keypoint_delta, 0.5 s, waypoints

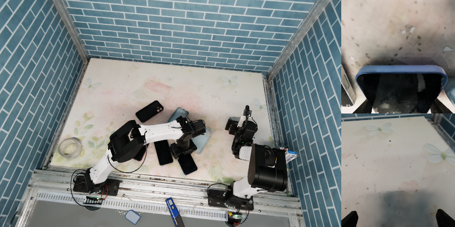R 377 932 473, 21 48 85, 97 -1 -24, 94. L 85 973 304, 9 97 -21, 91 1 42, 71. Camera 988, 2 88 48, 100 -2 0

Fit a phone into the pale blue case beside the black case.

R500500500 L492460498481504489500496498
